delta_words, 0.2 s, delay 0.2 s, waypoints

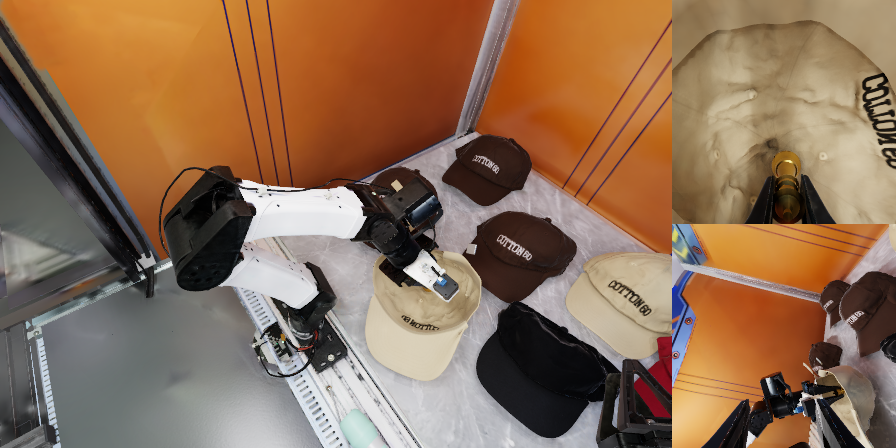R 330 435 134, 12 -4 99, 24 97 1, 45. L 177 624 383, 57 82 -7, -69 43 -58, 20. Camera 700, 0 77 64, 100 0 0

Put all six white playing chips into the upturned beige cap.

R right 0 tipaway 0 open 1 L down 4 near 4 tipnear 1 cw 2 open 14
